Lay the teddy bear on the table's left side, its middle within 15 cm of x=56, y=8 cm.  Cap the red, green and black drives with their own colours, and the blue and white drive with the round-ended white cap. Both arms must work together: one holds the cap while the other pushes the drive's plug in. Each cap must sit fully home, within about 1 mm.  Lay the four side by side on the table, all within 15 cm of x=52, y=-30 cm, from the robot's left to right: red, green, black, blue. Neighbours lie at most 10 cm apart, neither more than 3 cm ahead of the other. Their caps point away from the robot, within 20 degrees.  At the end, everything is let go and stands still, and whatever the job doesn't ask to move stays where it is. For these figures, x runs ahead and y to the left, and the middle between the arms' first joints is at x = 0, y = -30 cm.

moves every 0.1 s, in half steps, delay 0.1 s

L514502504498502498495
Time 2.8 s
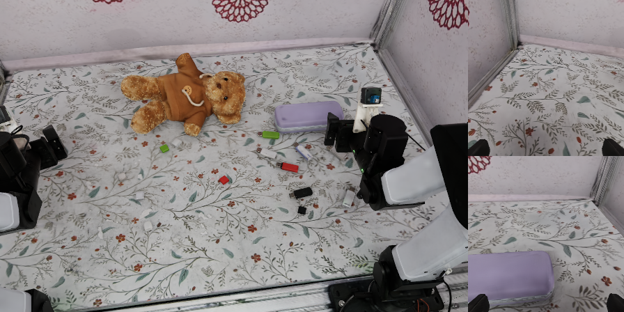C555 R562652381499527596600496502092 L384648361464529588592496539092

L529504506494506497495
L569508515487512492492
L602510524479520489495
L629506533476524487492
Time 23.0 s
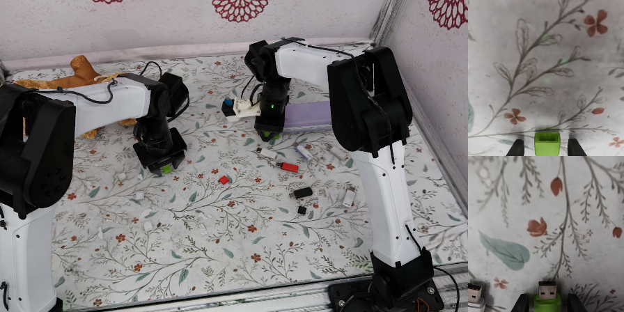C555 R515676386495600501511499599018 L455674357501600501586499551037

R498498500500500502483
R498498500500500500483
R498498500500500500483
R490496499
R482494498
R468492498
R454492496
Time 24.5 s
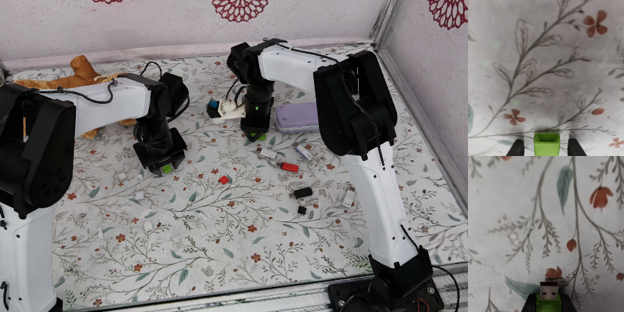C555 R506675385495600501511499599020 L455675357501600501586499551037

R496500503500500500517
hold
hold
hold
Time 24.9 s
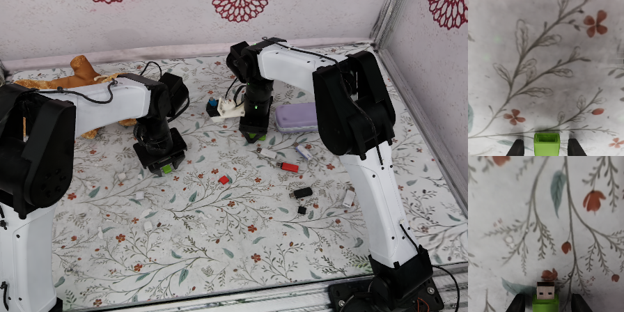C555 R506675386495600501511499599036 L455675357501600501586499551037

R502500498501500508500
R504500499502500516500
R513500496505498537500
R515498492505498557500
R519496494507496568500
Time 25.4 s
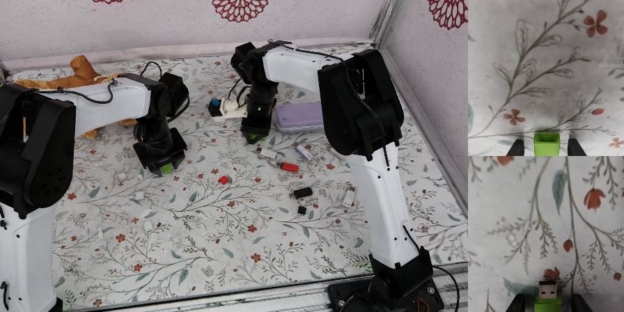C555 R508675384483599503513500599036 L455675357501600501586499551037

R512496504511494572500
R501496506511492556500
R496496503509492540500
R494498503507492523500
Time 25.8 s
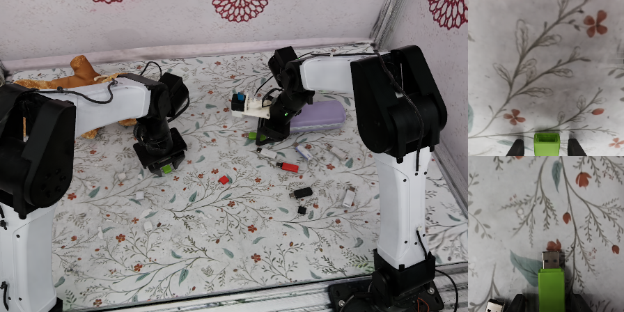C555 R511675384456590505513501599036 L455675357501600501586499551037

R496498497506494513500
R499498494503496508500
R501498492503496506500
R501498492503496504500
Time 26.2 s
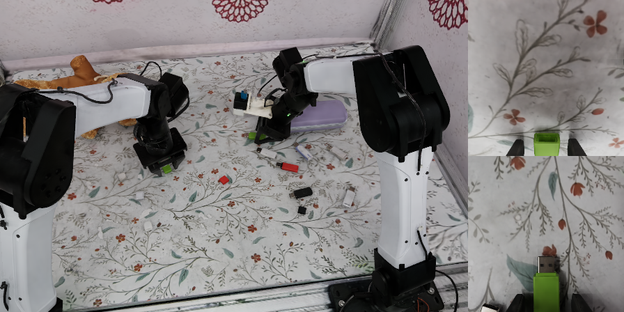C555 R510675385452587506512500599036 L455675357501600501586499551037

R503498492
R503498494
R503500494
R504500497
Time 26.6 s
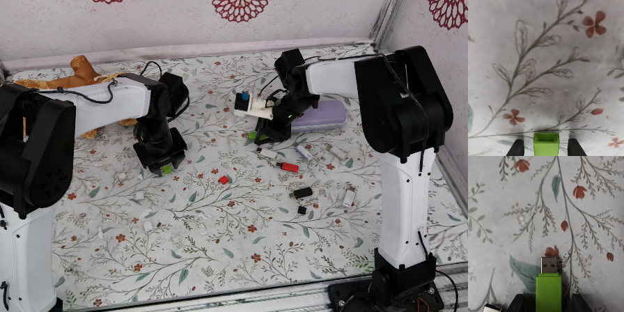C555 R510675384450587506511499599036 L455674357501600501586499551037

R503500496
R502500498
R504500499
hold
R506498501
R506498501
R510498501
R512498504
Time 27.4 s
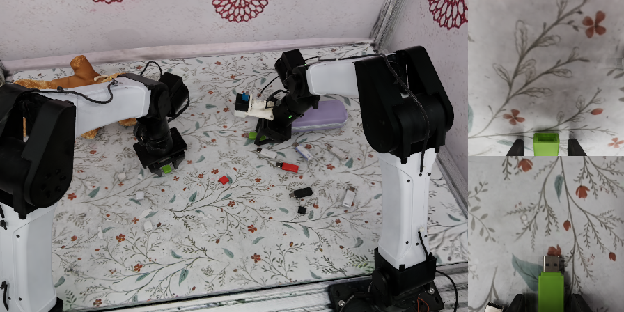C555 R510675384450586506510499600036 L455674357501600501586499551037

R510498503
R508498503
R505498505
R505498505
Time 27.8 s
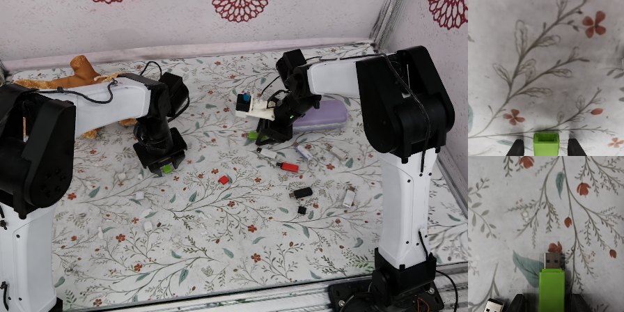C555 R511675384450587506509499600036 L455674357501600501586499551037

R505498505
R505498505
R503498504
R501498504
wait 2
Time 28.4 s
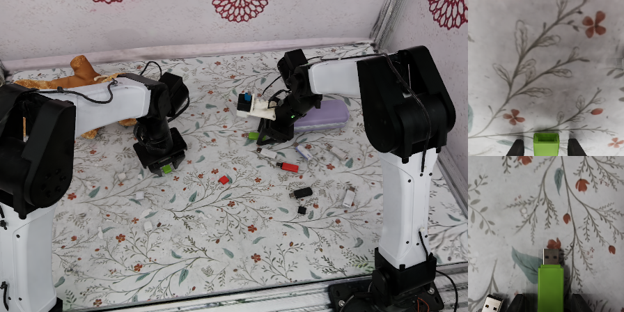C555 R511675384451587506510499599036 L455674357501600501586499551037

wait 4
R500500502500502500463 L498500500500498500463
R500498502500502500463 L500500500500498500463
R499498504502500500483 L500500500500500500484
R497500504502500500483 L500500498500500500484
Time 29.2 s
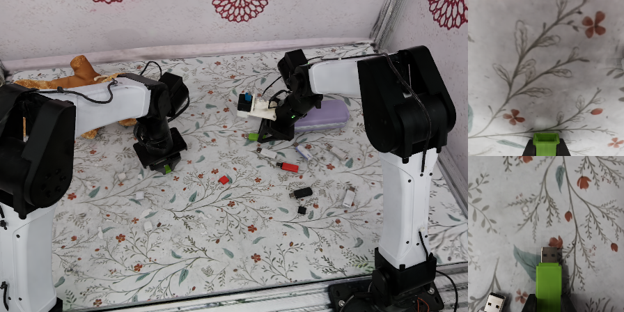C555 R512675384451587505511500599018 L455674357501600501586499551017

R497498504502500500483 L500500500500498500484
R497494504 L500494500
R497488504 L500490500
R497472504 L500474500
R497458504 L498460498500500500490
R492440499501510508490 L501448496505510493490
R485428494502518516490 L504438497508520487490
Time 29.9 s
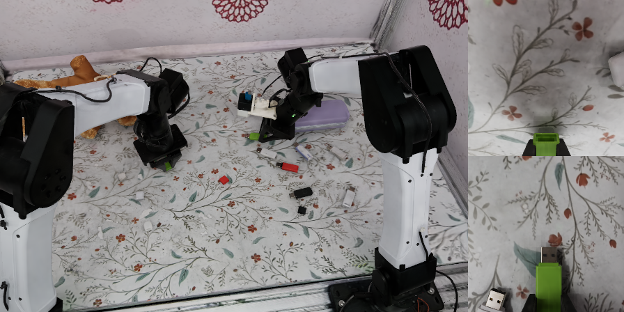C555 R512673384452588505512500599018 L456672358501600502586498551017

R474424480498536532490 L514430498522544475490
R466434467492548545490 L518426502533564464490
R455440460482556560490 L521430507550582460490
R444436468480558572490 L530432520562592458490
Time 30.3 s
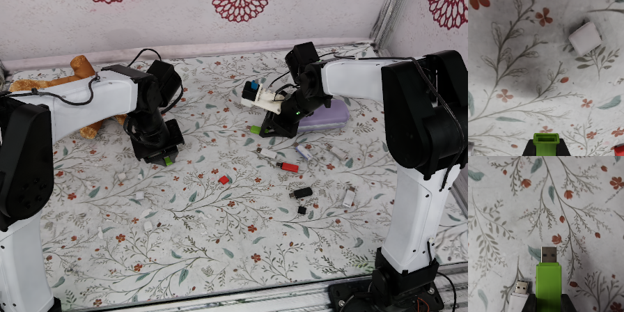C555 R512664378445582515534506594018 L457664357516598511594482528017

R437426474477556580490 L541434528576600460490
R432418477475550583490 L548430533586604461490
R430410477472540587490 L550426537597606466490
R429406472468532589490 L549420539609604472490
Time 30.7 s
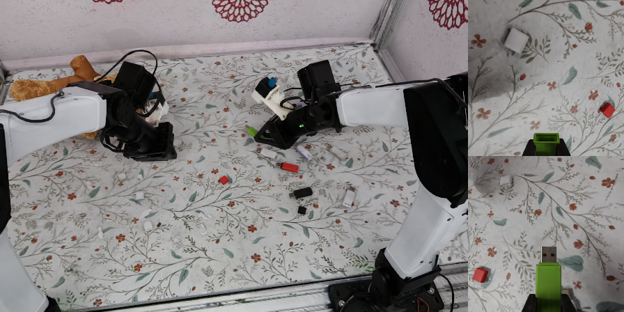C555 R508659372427564525556534576018 L460659358541587526591464477017

R434404467464524588490 L549414539618602477490
R434400463462516586490 L550408537626600480490
R437398461461506584490 L550400535635596486490
R441394458459498581490 L548396533643592489490
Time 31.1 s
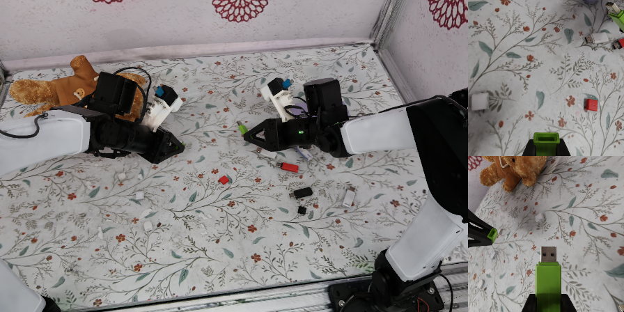C555 R501652366413541527549569554018 L465654361564567538565481426017

R444396452456488577490 L547392526650588496490
R449402447454482573490 L543388524658584499490
R453414445453474562490 L542394522661576501490
R459424444454470555490 L538406515663572505490
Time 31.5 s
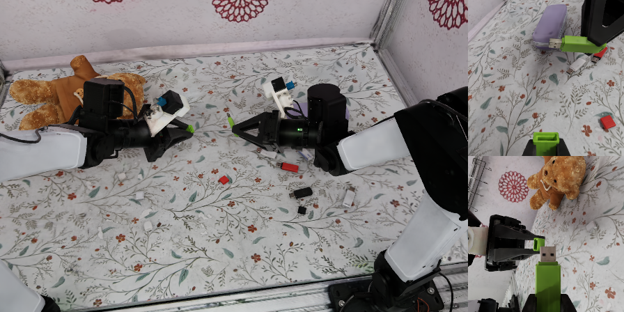C555 R495642361403516519521592532018 L472643366581538544531536412017

R464430451462468543490 L533420506656562509490
R468438453469470536490 L528420500652556508490
R473446460478472527490 L523422497640546506490
R476452471485474522490 L519426496628538507490
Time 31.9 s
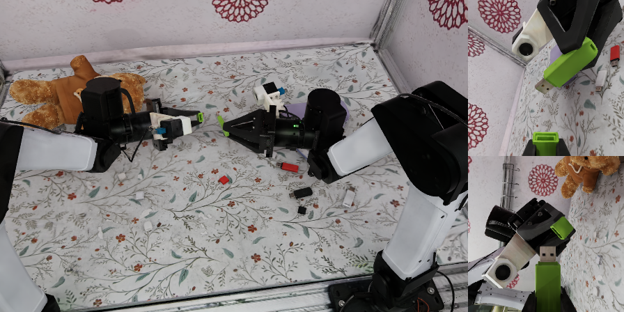C555 R490636357400501508502599510018 L477638368592515537507584447017

R480460483494480517490 L514430498608530504490
R481468491500484512490 L511436495594524502490
R485478494505488509490 L505452493568516501490
R487484494507490507490 L501466492550512501490
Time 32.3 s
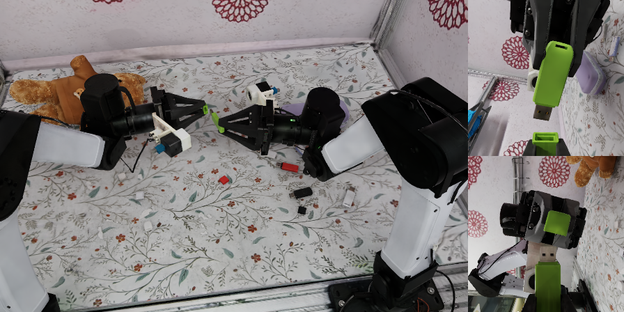C555 R488632357400496503496600503018 L479632368596503529501599486017

R489488492509492505490 L497474494532508500490
R491492491509492505490 L497478496522506499490
R491490491511492506490 L496482497516504500490
R491490491511492506490 L494484497514502500490
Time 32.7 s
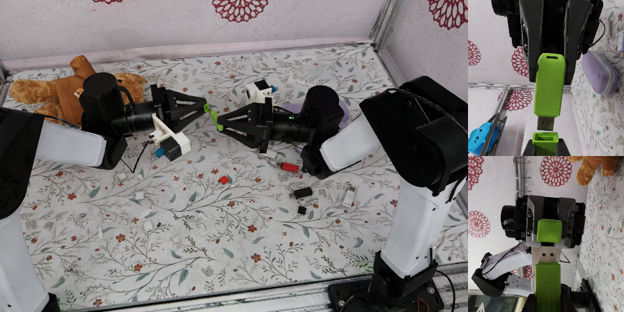C555 R488632357400496502496600502018 L480630368596501527500600495017

R491490491512492504490 L494486499512502500490
R493492491512494504490 L494488499508502499490
R495494491508496503490 L496490499506502499490
R499498496506498501490 L498492498
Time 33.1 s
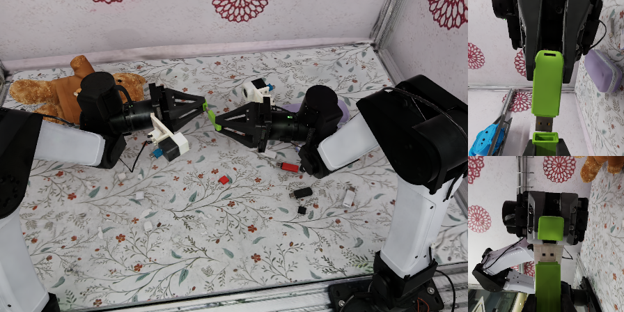C555 R487631356400494499494600505018 L479629368597500526500600500017

L500496498
hold
hold
hold
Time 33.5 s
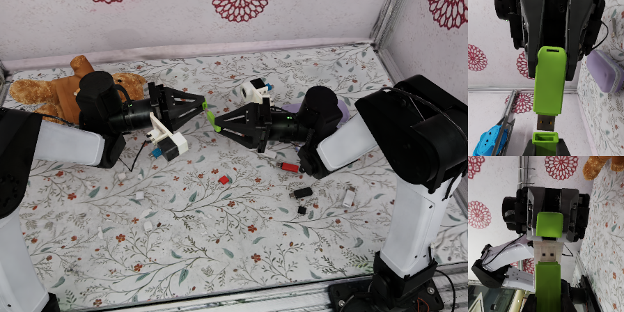C555 R487631355400494498494600507018 L479629367597499525501600501017

R499500506500504500490
R497498510500506502490
R494498511500510502490
R494498515498512502490
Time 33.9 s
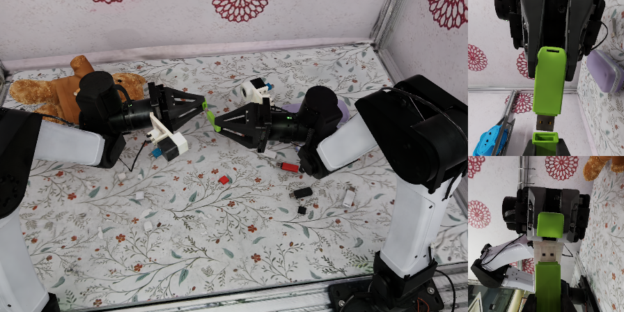C555 R487630356400493498493599508018 L479629367597499525501600501017

R494498517498514502490
R494498517498514502490
R496498516498512502490
R498500512498508502490
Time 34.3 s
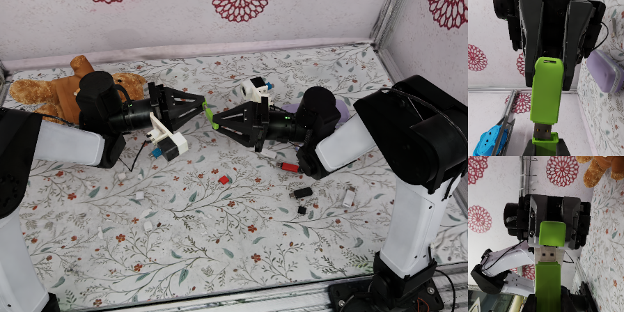C555 R486630357400493502493599508018 L479629367597499525501600501017

R499500510498506502490
R499500508
R499500508
R499500508
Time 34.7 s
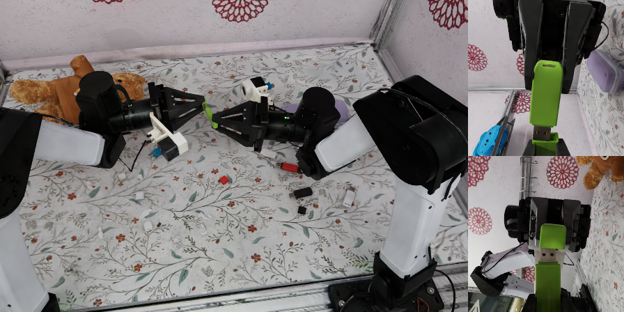C555 R485630357400492503493599508018 L479629368597499526501600501017

R501500506
R501500506
R501500504
R501500504
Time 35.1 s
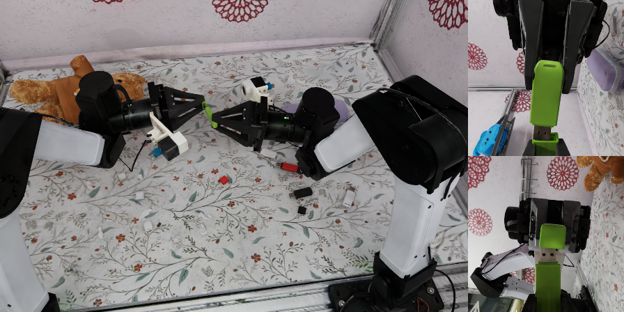C555 R485630358400492504492599508018 L479629368596499526501600501017

hold
hold
hold
R501500504
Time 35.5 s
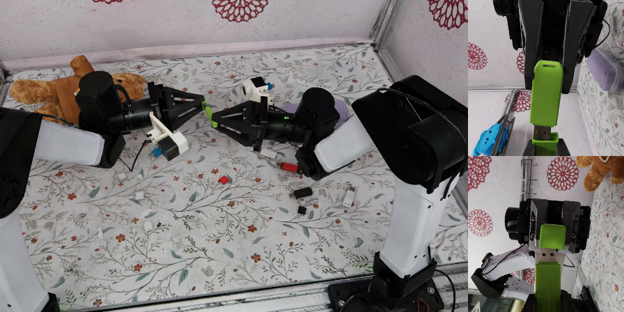C555 R485630358400492504492599507018 L479629368596499526501600501017

R503500504
R505500505
R507500505
R505504505498502498490
R503506506
R503510506501504496490
R503512508501504494490
R503512508501504494490
R503510508499504496490
R503508508
